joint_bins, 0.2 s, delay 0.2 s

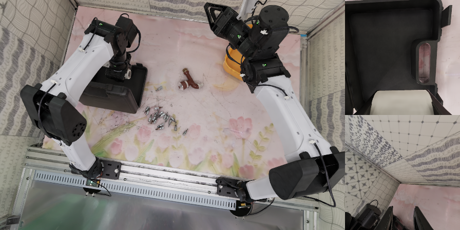R joints 19 109 93 9 -26 42, 530 -54 319, 71 69 -12, 42 -56 -72, 27. L joints -14 120 106 -79 -15 -100, 390 254 100, -1 25 -97, 100 -7 -3, 60. Camera 140 3 738, 17 2 -99, 14 -99 0

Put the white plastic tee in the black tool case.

128 128 128 128 128 128 76 140 126 121 136 128 123 54
